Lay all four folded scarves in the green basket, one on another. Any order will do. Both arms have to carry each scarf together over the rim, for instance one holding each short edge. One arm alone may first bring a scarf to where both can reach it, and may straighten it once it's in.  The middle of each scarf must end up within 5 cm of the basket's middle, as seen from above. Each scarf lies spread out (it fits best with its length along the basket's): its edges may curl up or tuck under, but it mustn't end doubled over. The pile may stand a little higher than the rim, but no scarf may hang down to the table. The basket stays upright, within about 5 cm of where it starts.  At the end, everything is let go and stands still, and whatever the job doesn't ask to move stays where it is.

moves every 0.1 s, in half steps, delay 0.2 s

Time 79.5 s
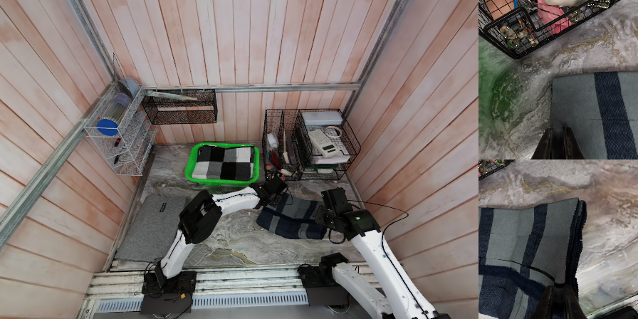C550 R585684329514589544591507458009 L538703368529580552586502449009

R501466516511508497493 L495360527522492479491
R491456520510506499493 L478334529524488476492
R495462515509506497493 L484348529523488478491
R501466516507508496493 L494352531524488476491
R490462521507506499493 L471336536527486476492
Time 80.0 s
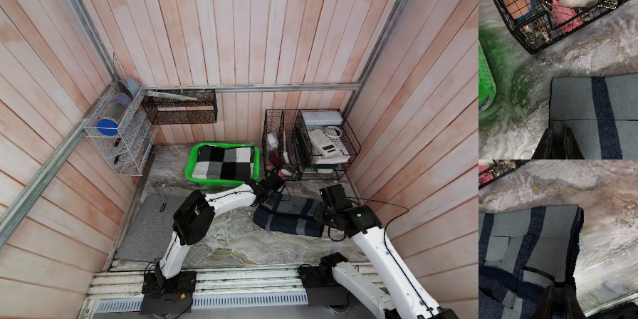C550 R581677331509588546592510462009 L532697367525582551587503451009

R495470515506506497493 L480348536527486476492
R498470516509508497493 L488352537529488475491
R485462522510506499493 L468334539529484475491
R493470518507506499493 L477350534527486476492
R497470517510506499493 L482358534527488476492
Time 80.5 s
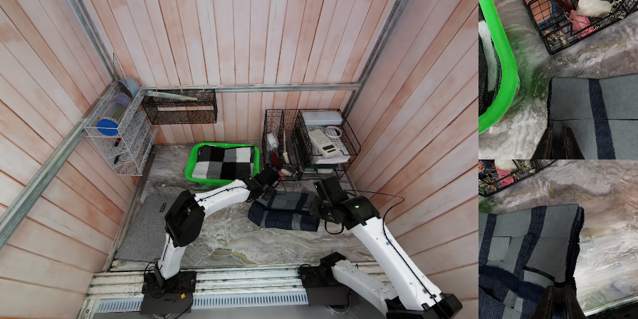C550 R577674334507589546593512464009 L527691368523582552589503454009

R497472523510508499493 L475350541529486475491
R498478518509508497493 L485362537527488476491
R482466531510504502493 L467350540529486478492
R493474524508506500493 L478354538530488476491
R501480518510508499493 L492358535532490475491
